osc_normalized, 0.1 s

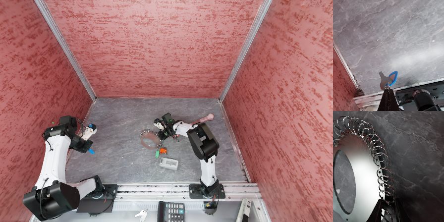R 350 -33 20, 17 47 -87, 71 -67 -22, 19. L 188 366 179, 16 3 -99, -33 -94 -8, 1. Camera -125 -58 894, 63 -2 -78, -1 -100 2

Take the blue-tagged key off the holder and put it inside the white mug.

[0.000, 0.000, 0.000, 0.002, 0.003, -0.004, 1.00, -0.089, 0.125, 0.008, 0.023, 0.013, 0.056, 1.00]
